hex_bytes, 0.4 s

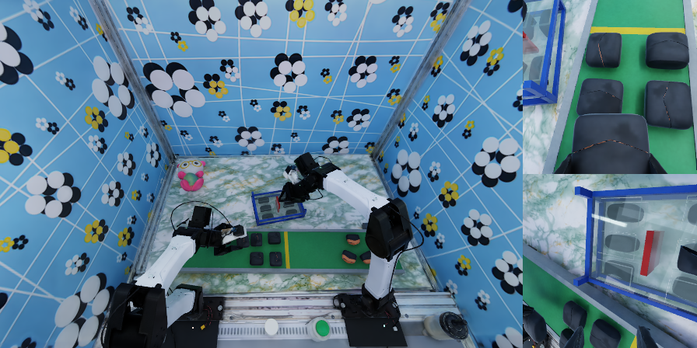R 89 743 473, -55 83 7, 82 52 24, 38. L -96 791 317, 73 67 18, 14 11 -98, 52. Camera 893, -1 77 63, 100 1 0

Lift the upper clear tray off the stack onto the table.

8E88288FC5537E27E697169D8DB7EF6F17607D1964
